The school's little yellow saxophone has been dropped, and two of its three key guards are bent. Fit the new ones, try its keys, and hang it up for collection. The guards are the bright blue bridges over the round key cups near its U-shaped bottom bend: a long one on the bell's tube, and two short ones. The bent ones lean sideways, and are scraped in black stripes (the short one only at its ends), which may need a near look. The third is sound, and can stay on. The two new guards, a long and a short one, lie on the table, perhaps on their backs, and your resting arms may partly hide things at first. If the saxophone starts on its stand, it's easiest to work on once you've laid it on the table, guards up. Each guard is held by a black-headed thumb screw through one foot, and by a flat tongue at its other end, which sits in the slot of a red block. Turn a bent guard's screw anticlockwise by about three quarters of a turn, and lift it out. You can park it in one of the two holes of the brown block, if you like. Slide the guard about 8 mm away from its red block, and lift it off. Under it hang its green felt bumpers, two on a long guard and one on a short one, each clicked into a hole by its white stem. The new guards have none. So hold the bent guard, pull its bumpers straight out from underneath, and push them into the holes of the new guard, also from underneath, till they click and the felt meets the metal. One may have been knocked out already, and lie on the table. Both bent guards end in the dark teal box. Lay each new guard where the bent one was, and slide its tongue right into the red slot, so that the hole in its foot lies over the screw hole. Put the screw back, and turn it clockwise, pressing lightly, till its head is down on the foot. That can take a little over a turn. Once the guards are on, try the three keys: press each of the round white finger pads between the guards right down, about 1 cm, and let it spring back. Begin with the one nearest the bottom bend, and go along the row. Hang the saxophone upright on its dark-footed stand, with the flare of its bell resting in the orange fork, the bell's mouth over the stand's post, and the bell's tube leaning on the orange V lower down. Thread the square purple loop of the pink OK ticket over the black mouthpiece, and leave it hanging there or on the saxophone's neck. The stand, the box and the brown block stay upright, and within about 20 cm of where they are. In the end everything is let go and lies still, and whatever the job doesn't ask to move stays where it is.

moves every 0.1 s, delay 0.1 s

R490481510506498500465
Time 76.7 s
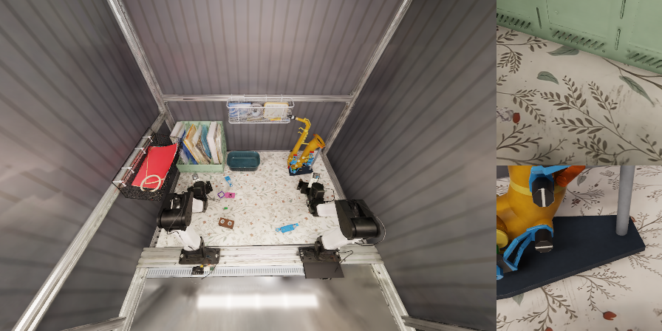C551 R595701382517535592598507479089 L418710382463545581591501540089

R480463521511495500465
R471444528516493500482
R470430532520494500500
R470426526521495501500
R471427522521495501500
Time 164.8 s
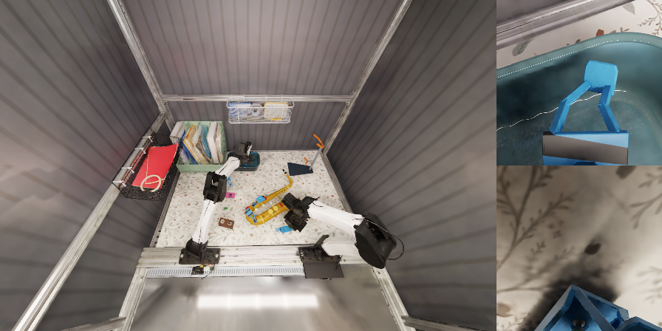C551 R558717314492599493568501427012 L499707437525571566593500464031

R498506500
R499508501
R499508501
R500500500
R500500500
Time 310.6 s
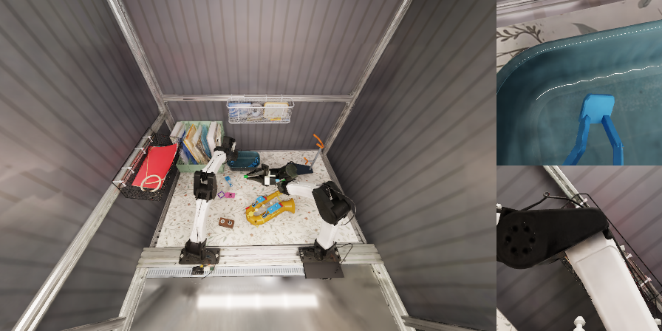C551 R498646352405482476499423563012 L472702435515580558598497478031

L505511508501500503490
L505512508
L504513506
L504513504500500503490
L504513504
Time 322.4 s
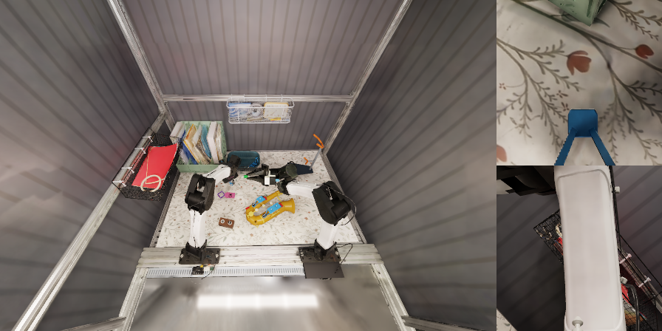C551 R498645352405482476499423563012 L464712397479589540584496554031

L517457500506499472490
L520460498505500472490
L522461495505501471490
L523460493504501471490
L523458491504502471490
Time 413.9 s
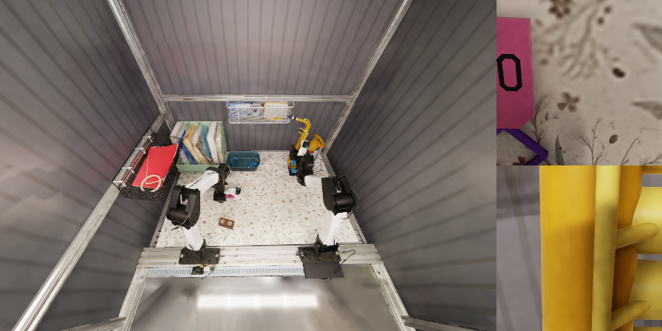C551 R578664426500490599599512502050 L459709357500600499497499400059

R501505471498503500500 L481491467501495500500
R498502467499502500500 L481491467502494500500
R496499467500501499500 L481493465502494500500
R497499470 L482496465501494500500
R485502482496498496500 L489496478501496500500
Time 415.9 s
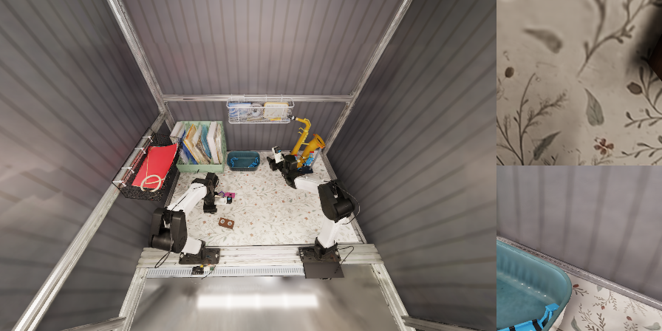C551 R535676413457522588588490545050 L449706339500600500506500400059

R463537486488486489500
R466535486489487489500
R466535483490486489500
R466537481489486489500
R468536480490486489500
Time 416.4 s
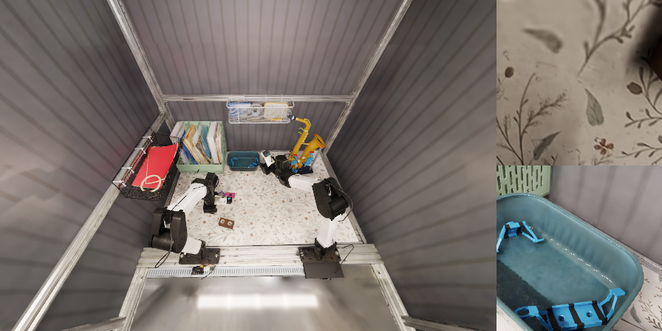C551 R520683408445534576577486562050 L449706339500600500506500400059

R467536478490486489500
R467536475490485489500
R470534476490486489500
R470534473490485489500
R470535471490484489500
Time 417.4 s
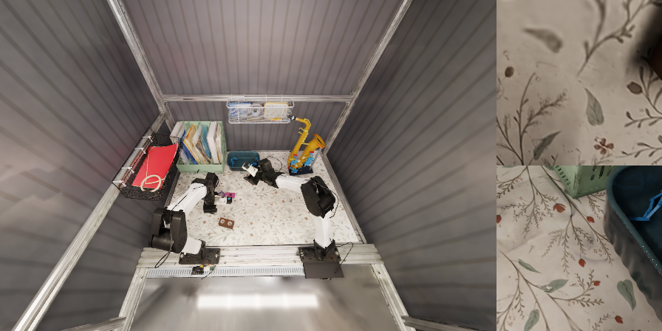C551 R495698391428554544545487589050 L449706339500600500506500400059

R477533461490483490500
R480532462490484490500
R481532461490484490500
R484531461490485490500
R486529464491486491500
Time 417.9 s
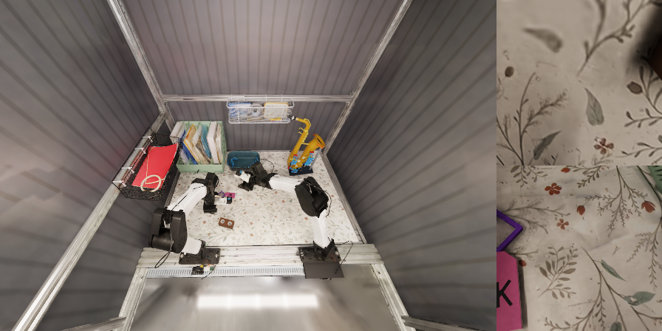C551 R485703379425562525525491596050 L449706339500600500506500400059

R489527468491488492500
R492527475492491493500
R493526482493494494500
R494525485494496494500
R495523487495497494500
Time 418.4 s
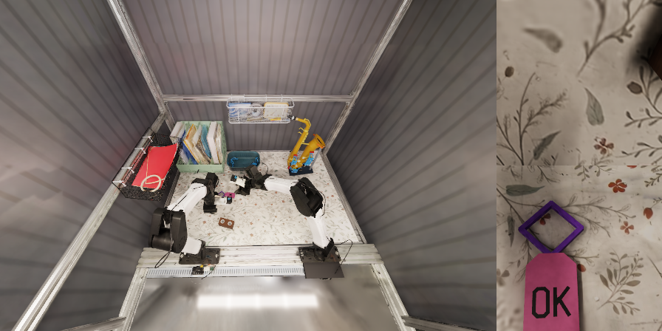C551 R479708371426566513513495599050 L449706339500600500506500400059

R496521488495497495500
R496520489496497495500
R497521490496498495500
R497521490496498495500
R498519490496498495500
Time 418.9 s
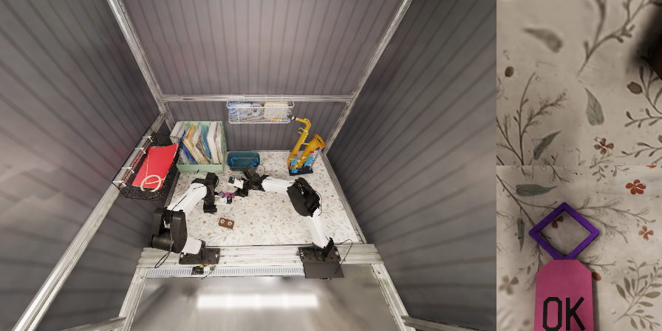C551 R476710369426566510510496599050 L449706339500600500506500400059

R500517492496499496500
R502515493496499496500
R503515493496499496500
R503515493496499496500
R503515494496499496500
R503514494497499496500
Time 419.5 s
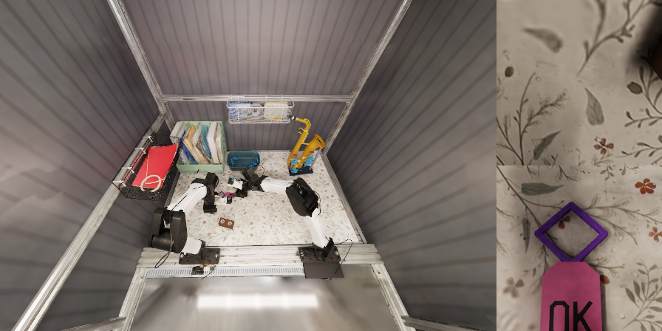C551 R475712368426567509509497600050 L449706339500600500506500400059

R502510495498500497500
R501504497
hold
hold
hold
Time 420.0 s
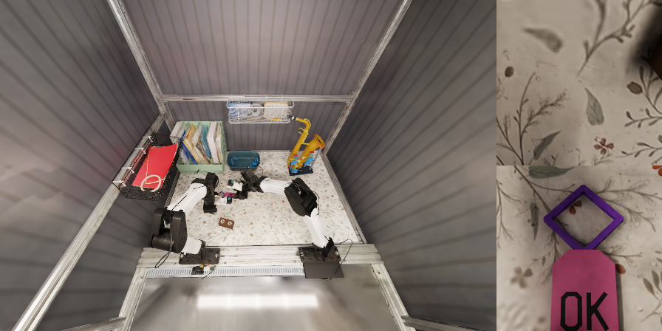C551 R476715367428569506508500600050 L449706339500600500506500400059

hold
R495504503500500499510
R491507504500500499510
R490507504500500499506
R491508502
R492507502
R492506504
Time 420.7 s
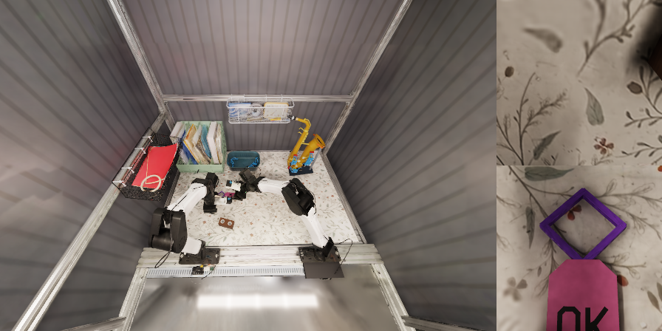C551 R473717367429570505507500600060 L449706339500600500506500400059

R494505503
R494504503
R493505503
R492505503
R494504503
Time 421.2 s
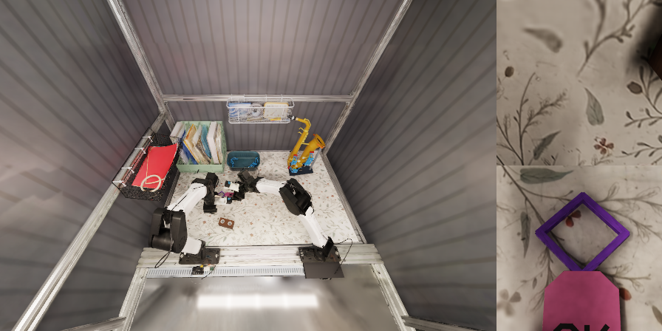C551 R471720368429570505507500600060 L449706339500600500506500400059

R496502503
R497500504
R497498504
R497499503
R498499503
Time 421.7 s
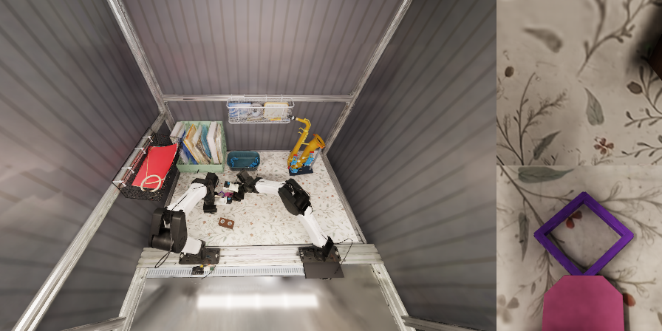C551 R470721368429570505507500600060 L449706339500600500506500400059

R498500502
hold
hold
hold
hold
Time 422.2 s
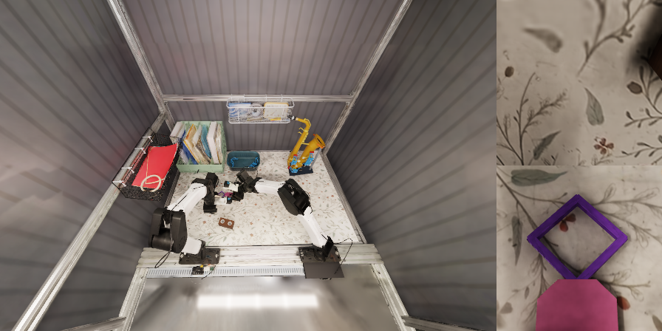C551 R470721368429570506508500600060 L449706339500600500506500400059

hold
R500501500
R499503500
R499504500
R499506499500499500500
R500506499
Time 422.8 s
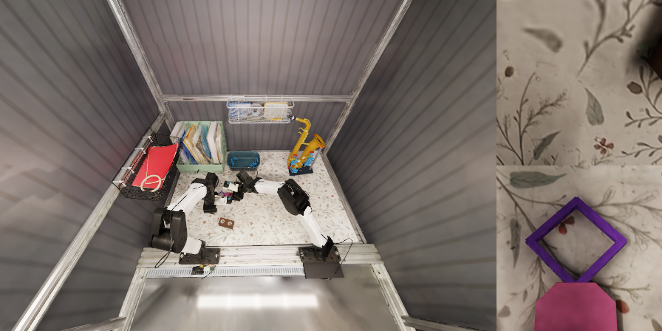C551 R469721368429570506508500600060 L449706339500600500506500400059

R500506499
R500504499
R500503499
R501503499
R501503499
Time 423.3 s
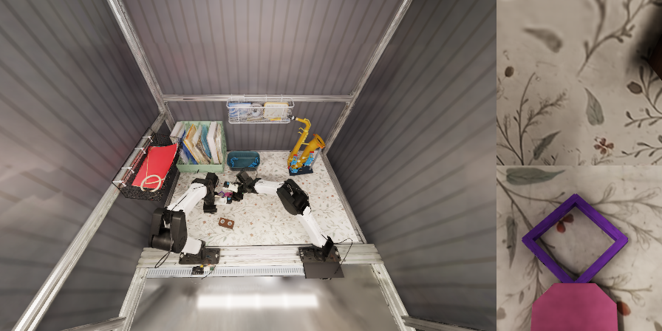C551 R469722369429570506508499600060 L449706339500600500506500400059

R501502498
R501502499
R501502499
R501502498
R501501499
R501501499
R501501498
R501501499
R501501499
R501501499
hold
R501501499
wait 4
R501502499
R501502499
hold
R501499500500500500460
R501498500500500500460
R501498501501501499460
R501498501501501499462
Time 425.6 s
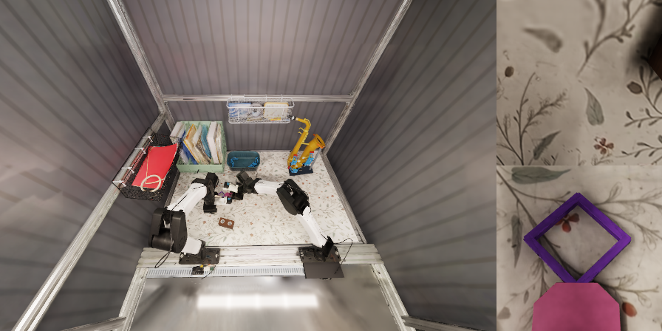C551 R469723368428569505507500600039 L449706339500600500506500400059

R501498501500501499462
R501498501501501499462
R501498501
R501498501
R501498501
R501498501
R501498501
R501498501
R501498500
R501498500
R501498500
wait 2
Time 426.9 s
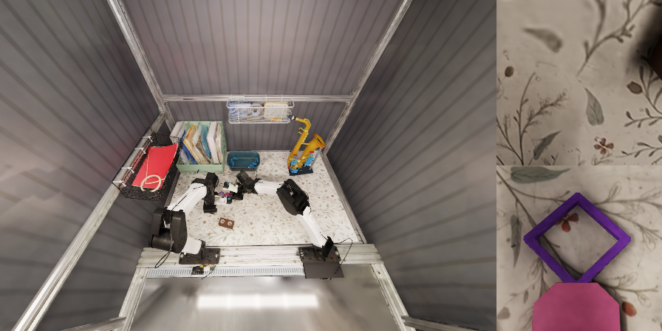C551 R469723368429570506508499600039 L449706339500600500506500400059

hold
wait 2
R500492500
R501485500
R506470503499501501490
R510456507499502503490
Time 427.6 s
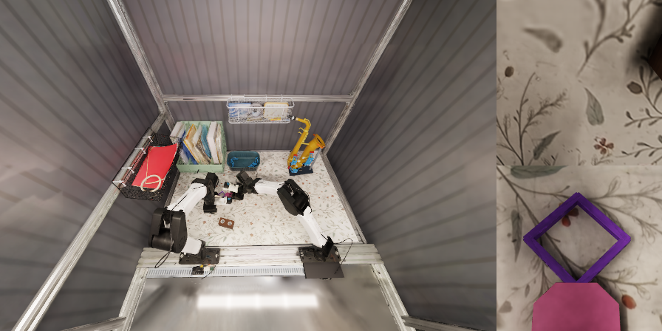C551 R470722368430571506508500600039 L449706339500600500506500400059

R510446518498509508490
R508443528497515513490
R508450534494519516490
R506457534492521517490
R505458534492521519490
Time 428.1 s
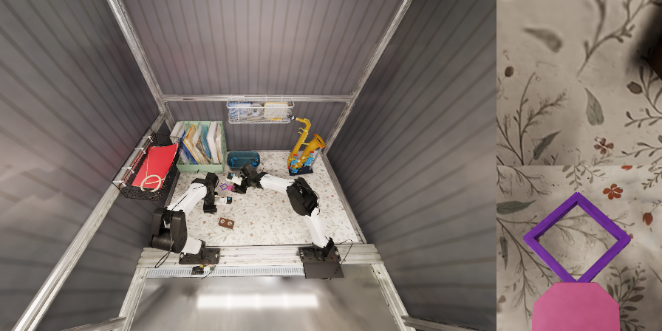C551 R475707374428568514523505597039 L449706339500600500506500400059

R503453534492520520490
R504446535494520522490
R505442536495520524490
R507440535495520525490
R508440534495519525490
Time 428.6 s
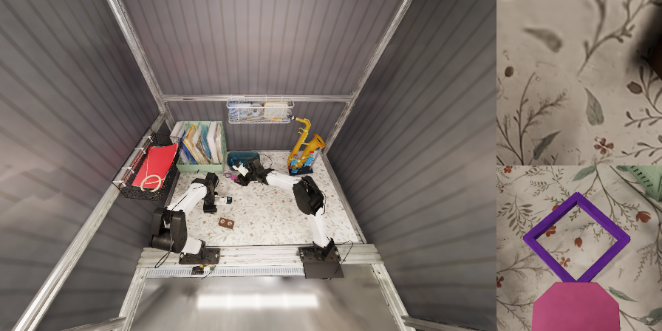C551 R481697385423558527546522586039 L449706339500600500506500400059

R510440533495518525490
R512440532495517526490
R515439531495517526490
R516438530495516527490
R518436527496515528490
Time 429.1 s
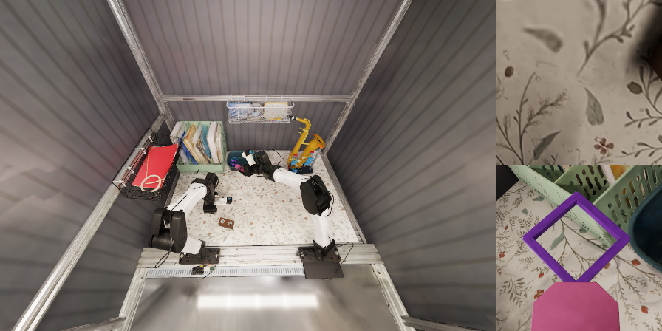C551 R487682396420544541559543569039 L449706339500600500506500400059

R519434526496514528490
R521433523497513529490
R522432522497513530490
R524432519497511530490
R526431518498511530490
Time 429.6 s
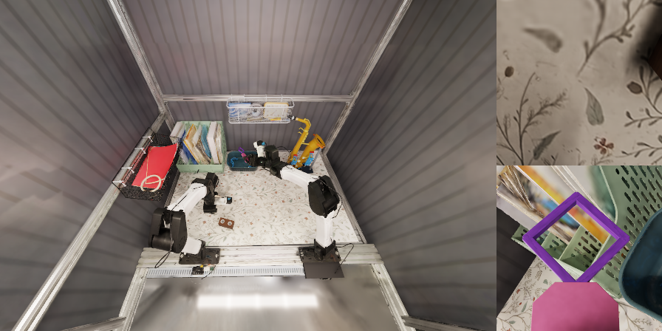C551 R497667404420528554557565550039 L449706339500600500506500400059

R528431516499510531490
R529431513499509531490
R530430510499507531490
R531429508500506531490
R533429505501505532490
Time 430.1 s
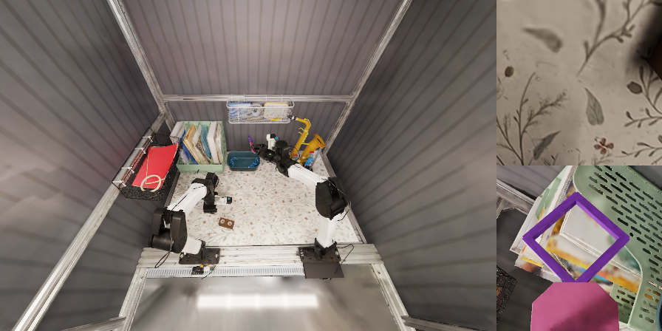C551 R508651410424510564540585535039 L449706339500600500506500400059

R535430502501504532490
R535431499501502532490
R536430496502501532490
R537430492503500532490
R537431489503499532490
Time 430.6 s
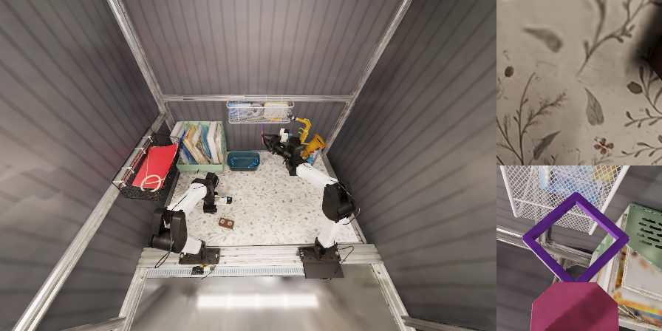C551 R522633412430490571512596525039 L449706339500600500506500400059

R539432485504497532490
R541433483505496532490
R535447484506496524490
R525461486507496517490
R516472488507496510490
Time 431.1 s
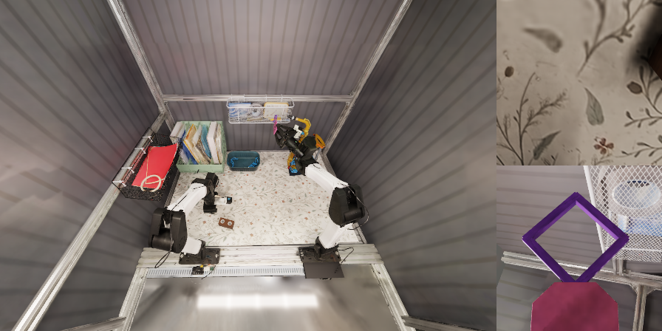C551 R537617410439470573481596522039 L449706339500600500506500400059

R511479490507496507490
R510481490507497505490
R510480489508497504490
R510479489509497503490
R510478489509497503490
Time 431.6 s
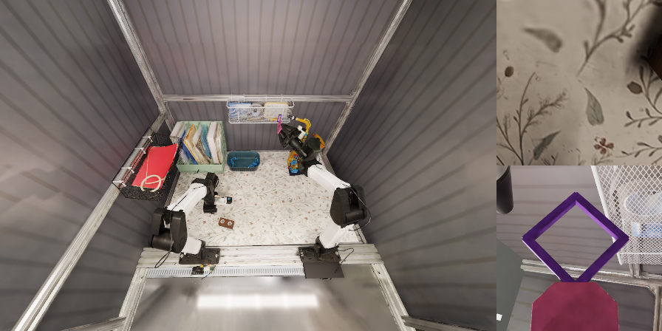C551 R542616410440468573474594520039 L449706339500600500506500400059

R507479489509498502490
R504480489509498502490
R501480489509498501490
R501480490509498501490
R501480491509498501490
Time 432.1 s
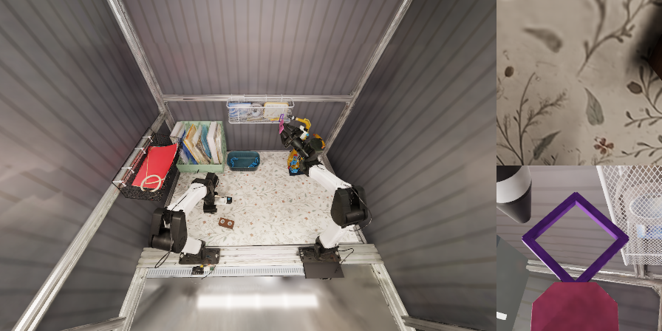C551 R544616410441466573472594521039 L449706339500600500506500400059

R501481491509498501490
R501482492508498501490
R502485494506499501490
R501489496504500501490
R501492498
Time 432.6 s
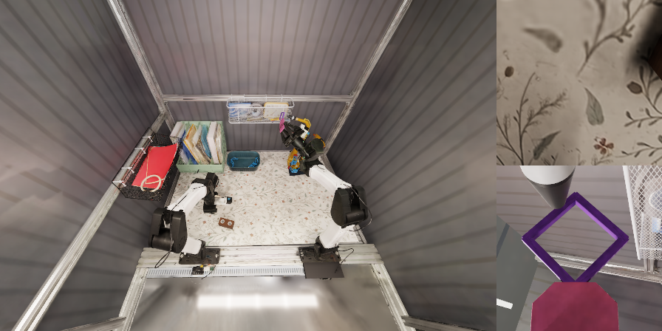C551 R544612408439462570471592526039 L449706339500600500506500400059

R500495499
R500497500
R500498501
hold
hold
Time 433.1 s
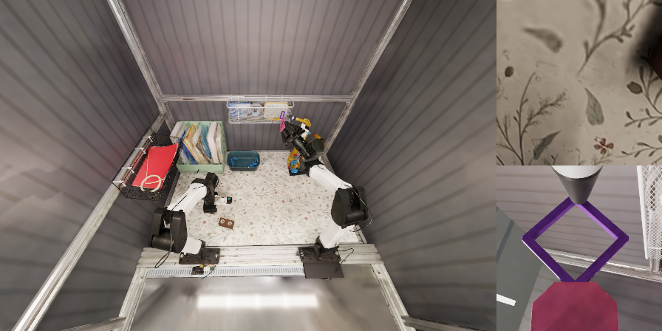C551 R544611407440460569471592528039 L449706339500600500506500400059

hold
R499502501
R499503501
R499502501
R500502501
R500502501
R500502501
hold
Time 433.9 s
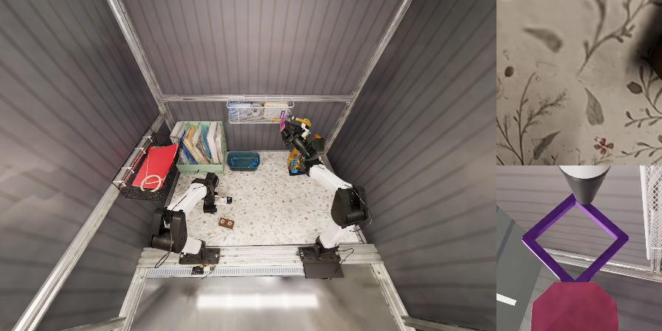C551 R544610407440460569471592528039 L449706339500600500506500400059

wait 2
R507503501
R513505502499499500490
R517507501
R519509501
R517510499
R515512497
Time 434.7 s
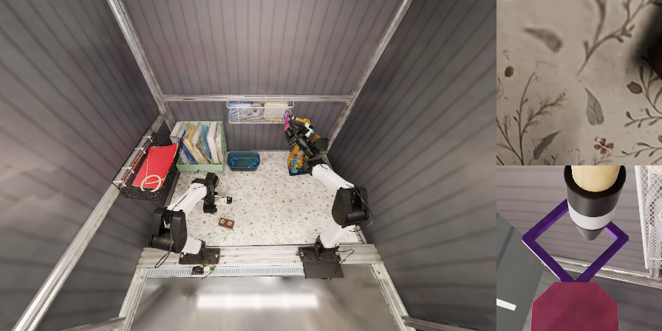C551 R550611409441460570471592527039 L449706339500600500506500400059

R515513497
R515512497
R514510496
R511510496
R509510496
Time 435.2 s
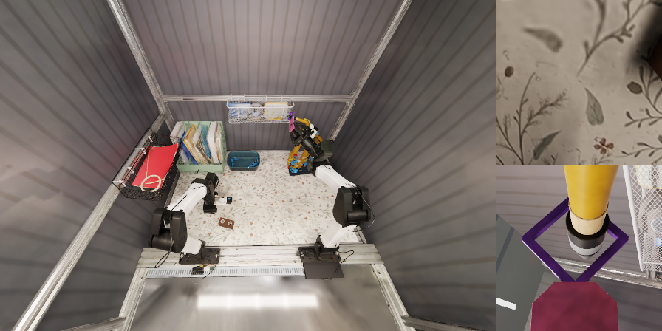C551 R557613409440461570471592527039 L449706339500600500506500400059

R505508497
R505508497
R506509498
R508511498
R509511499
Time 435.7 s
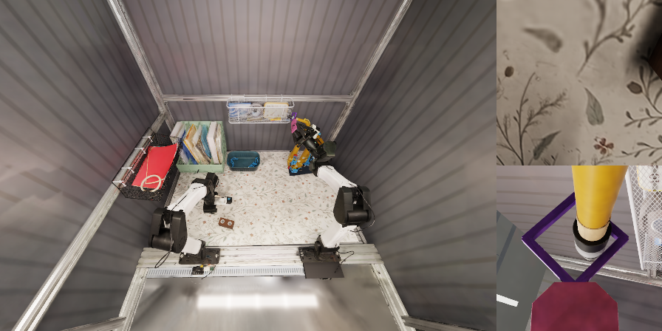C551 R559614408440460569470592527039 L449706339500600500506500400059

R505511499
R502510499
R500510499
R500510500
R500510500
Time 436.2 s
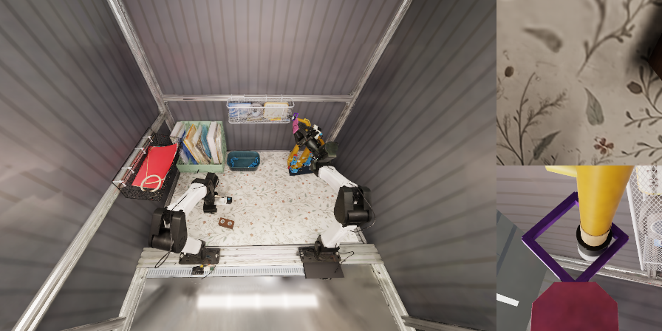C551 R561614408440460569470592527039 L449706339500600500506500400059

R500510500
R501509500
R501506501
R501503501
R500502501
